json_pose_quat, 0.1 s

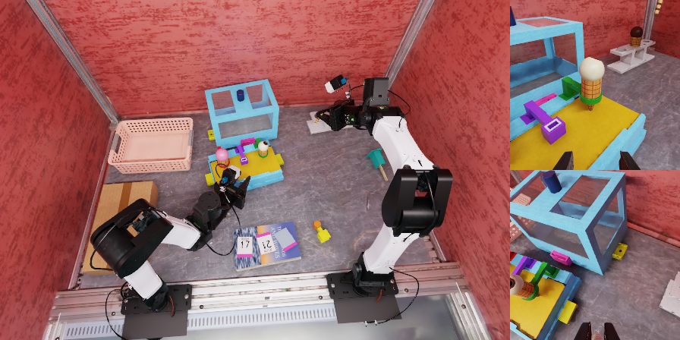R 478 -233 236, 59 61 -52, 62 -76 -19, 7. L 323 30 132, 82 -56 -11, -57 -82 0, 29. Camera -119 4 887, 53 -1 -85, -6 -100 -2
{"right": {"position": [0.478, -0.233, 0.236], "rotation": [0.241, -0.837, -0.245, -0.425], "gripper": 0.007}, "left": {"position": [0.323, 0.030, 0.132], "rotation": [0.197, 0.712, -0.223, 0.636], "gripper": 0.029}}

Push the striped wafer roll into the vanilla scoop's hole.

{"right": {"position": [0.461, -0.154, 0.237], "rotation": [0.348, -0.778, -0.304, -0.426], "gripper": 0.001}, "left": {"position": [0.323, 0.030, 0.133], "gripper": 0.030}}
